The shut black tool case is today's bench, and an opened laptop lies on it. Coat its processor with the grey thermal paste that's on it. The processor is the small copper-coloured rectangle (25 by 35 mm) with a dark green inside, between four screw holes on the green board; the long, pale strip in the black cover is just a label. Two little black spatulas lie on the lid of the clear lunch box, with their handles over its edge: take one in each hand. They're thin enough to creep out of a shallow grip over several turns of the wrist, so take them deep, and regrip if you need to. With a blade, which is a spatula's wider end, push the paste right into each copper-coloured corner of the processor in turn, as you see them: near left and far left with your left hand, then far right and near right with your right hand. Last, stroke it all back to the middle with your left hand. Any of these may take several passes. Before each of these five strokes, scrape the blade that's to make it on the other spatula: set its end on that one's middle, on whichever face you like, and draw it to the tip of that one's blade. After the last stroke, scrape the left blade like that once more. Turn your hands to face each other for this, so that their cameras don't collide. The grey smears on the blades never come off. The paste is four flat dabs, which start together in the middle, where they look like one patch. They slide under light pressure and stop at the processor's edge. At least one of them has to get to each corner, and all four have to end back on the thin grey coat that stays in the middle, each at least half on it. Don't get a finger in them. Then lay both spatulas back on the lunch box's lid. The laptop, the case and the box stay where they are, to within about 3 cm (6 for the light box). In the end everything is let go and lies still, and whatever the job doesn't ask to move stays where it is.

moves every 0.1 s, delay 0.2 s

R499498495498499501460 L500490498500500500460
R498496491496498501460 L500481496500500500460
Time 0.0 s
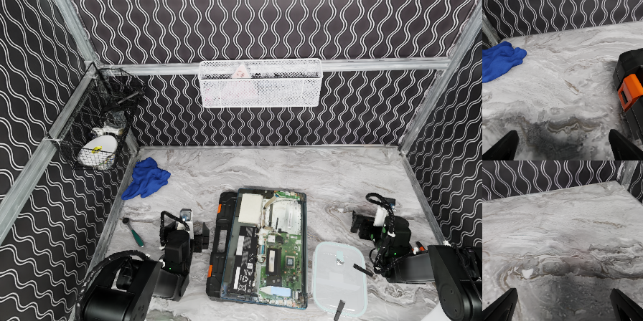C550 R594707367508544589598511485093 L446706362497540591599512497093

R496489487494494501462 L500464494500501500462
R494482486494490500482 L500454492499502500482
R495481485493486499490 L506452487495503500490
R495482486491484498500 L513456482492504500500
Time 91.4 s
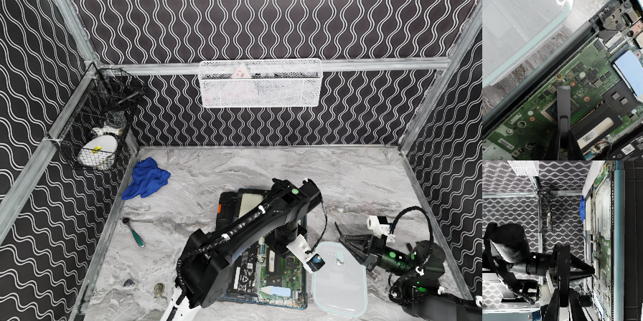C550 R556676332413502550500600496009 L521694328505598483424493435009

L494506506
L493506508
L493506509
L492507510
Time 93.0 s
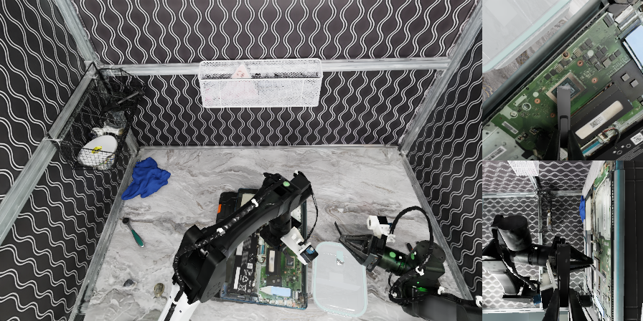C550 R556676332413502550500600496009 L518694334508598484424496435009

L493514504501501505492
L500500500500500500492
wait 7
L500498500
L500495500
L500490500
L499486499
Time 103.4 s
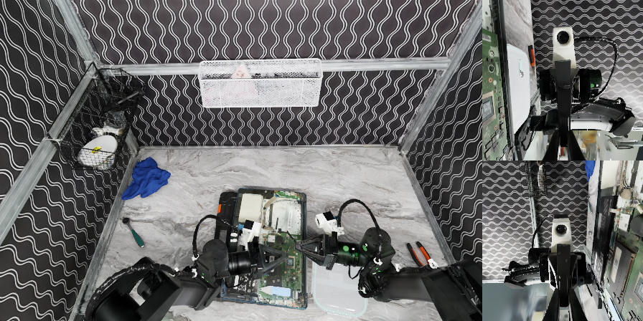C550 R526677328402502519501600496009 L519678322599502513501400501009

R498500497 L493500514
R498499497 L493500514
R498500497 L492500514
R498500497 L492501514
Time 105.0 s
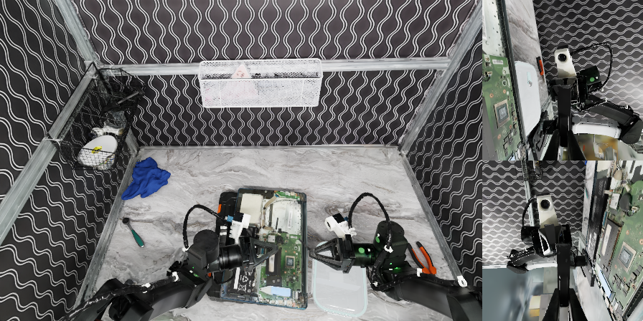C550 R535677323400506507506600498009 L513675324598511519514402486009

R518514505504505489492 L501527473524502531492
R518515503503504488492 L502522474527504533492
R519514501504503488492 L503519475530506533492
R520513499505502486492 L506517477530509534492
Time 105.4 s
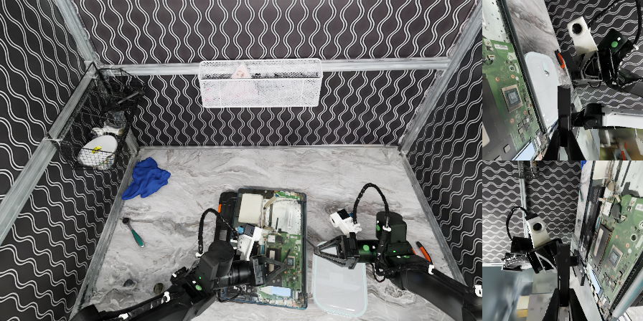C550 R538677324401512508513599506009 L517680314593530521536414464009

R521517497505501485492 L508518480530511534492
R523521494505500482492 L512520487529513534492
R525524492506498480492 L514524492528514535492
R532526489509494475492 L514527497525516535492
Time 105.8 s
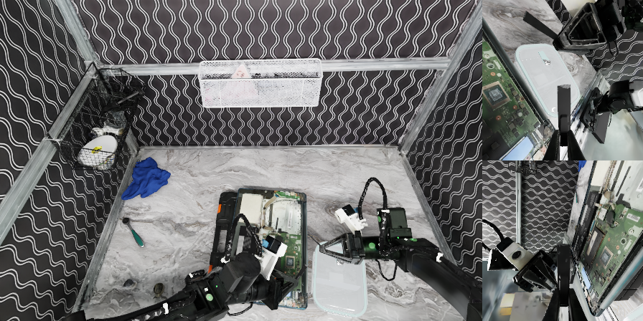C550 R542676325402518508519597517009 L524680305585548521549441436009

R537527486512490471492 L514524500524518534492
R548529481518482465492 L513519501521519532492
R556529476522474460492 L512517501519519531492
R563529477525466458492 L510519500517520530492
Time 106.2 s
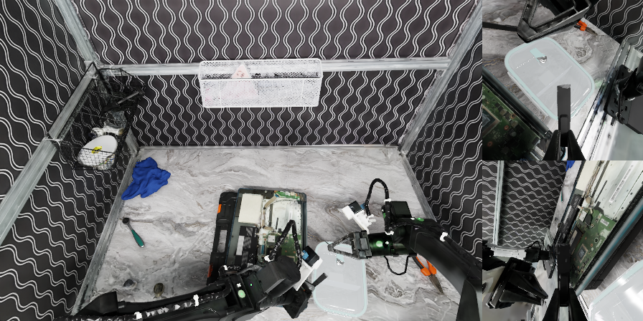C550 R549680327406534508535588534009 L534683303572566523549475416009

R566529478525461456492 L508521499516521530492
R561534483523457457492 L507526501515523530492
R556538488521455458492 L508529502515525530492
R541539494516457463492 L504536503512520523492
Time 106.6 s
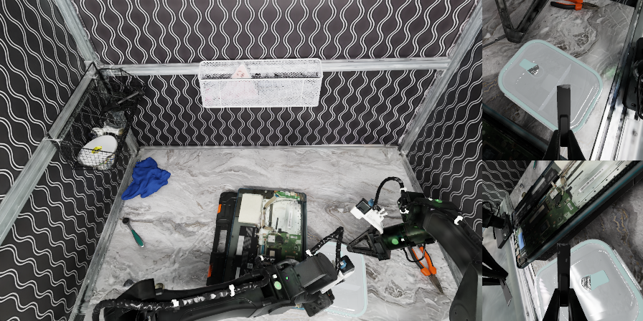C550 R564685329423564504548553570009 L544686304559577523534502406009

R529538499513460466492 L501542502509516516492
R518535493505471477492 L490543499504510512492
R515534487498483485492 L486541498501506510492
R517526484494493490492 L486530497500503507492
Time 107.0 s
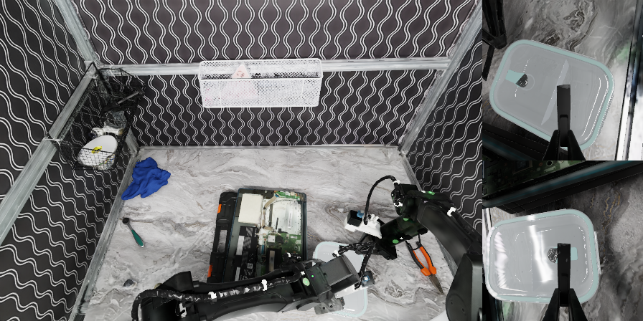C550 R571695330446584496525521595009 L549694305548585523514519403009

R517520481491497492492 L489520498499501505492
R517511483492499493492 L492512499499501503492
R516509483492499493492 L492510499499501503492
R515508482491500493492 L491510498499500503492
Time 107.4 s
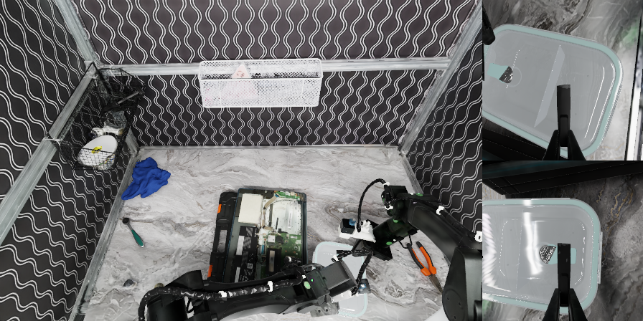C550 R571701331451587495516515597009 L548701305545587523510521403009

R515508481490500493492 L491511498499500503492
R513507482490500494492 L492509498498500503492
R510506484491500495492 L495505499
R506503487494500497492 L497502500
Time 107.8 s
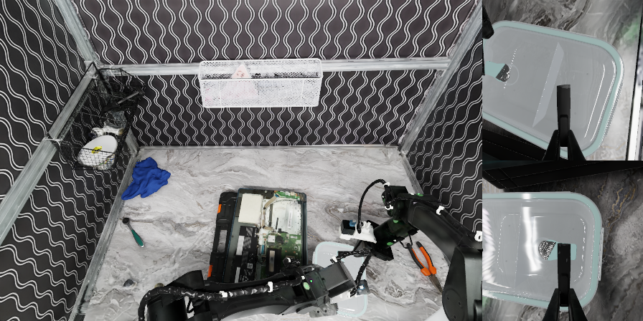C550 R573702330453588493516516597009 L547702305544587522509521403009

R502501492496500499492 L498502499
R501499496 L498502498
L498502498
R499499501 L498502499
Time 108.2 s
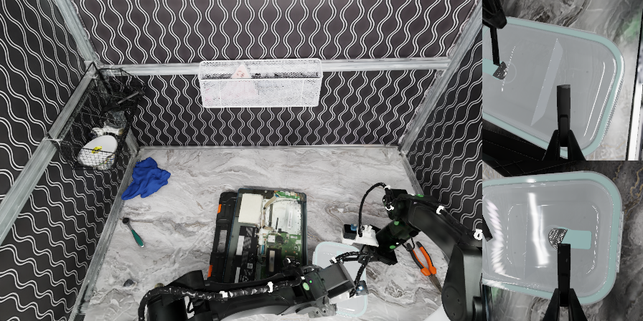C550 R575703326456589487516522596009 L546703305543587522509521403009

R499499502 L498501499
R499499503 L498501499
R499499503
R499499503
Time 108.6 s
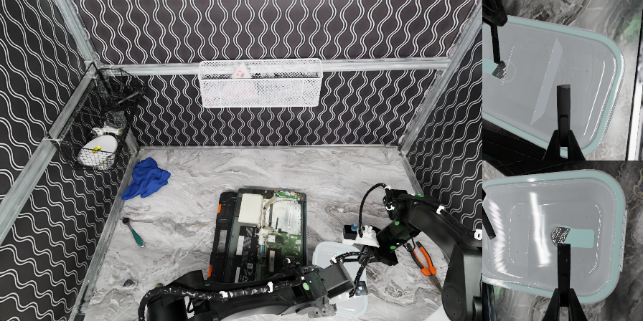C550 R575703326456589486516523596009 L546703304543588522509520402009

R499499502
R499499503
R499499502
R499499502
R499499502
R499499502
R499499502
R499499502
R499499502501500500516 L501499500501500500516
R499499502501500500516 L501499500501500500516
R499499502501500500513 L500499500501500500513
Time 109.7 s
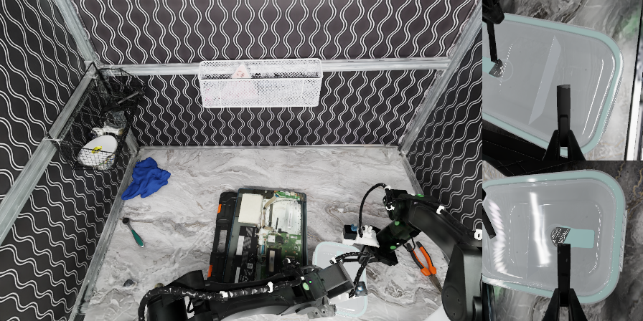C550 R575703326456589486516523596010 L546703304542588521508520402010

R500499502
hold
hold
hold
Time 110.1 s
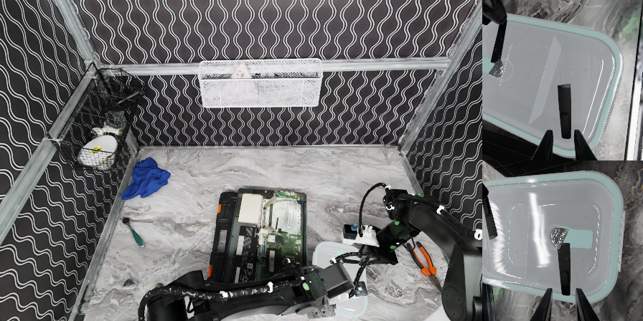C550 R575703326456589487516522596023 L546703304542588521508520402023

hold
R507486502 L493487498
R514473503 L487474494
R523459503 L477458492
R529454497 L471444491
R525461489495498500500 L472448491
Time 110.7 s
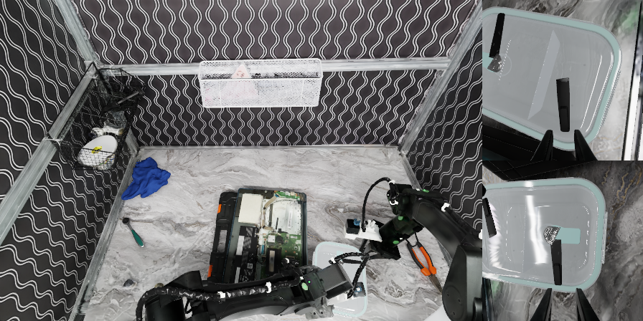C550 R577698330456589491518518597023 L543702303541589521508520402023

R520471484492497500500 L474461492
R510488481490496500500 L482481494
R505497482491496500500 L489492497
R503503484492497500500 L495495498
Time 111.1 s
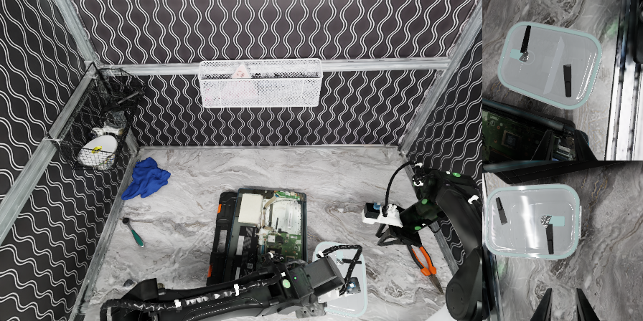C550 R585684333456589495519515597023 L536686301544587522509520402023

R503503487494497499500 L499493499
R504504490495498499500 L500492500
R503504491495498498500 L501492500
R503504492495499498500 L501492500
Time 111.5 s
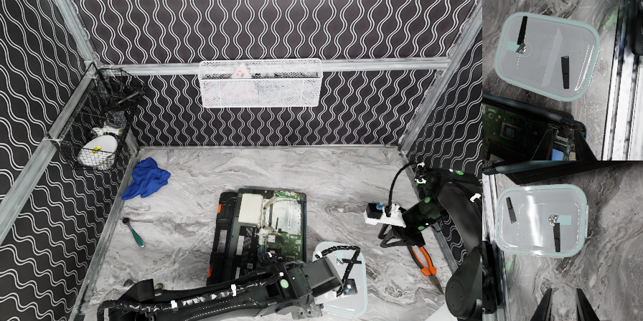C550 R585683331455589492517518597023 L534687301541589521508520402023

R502503494496499499500 L502492500
R501502496 L502492500
R501501498 L502494501
L502496501
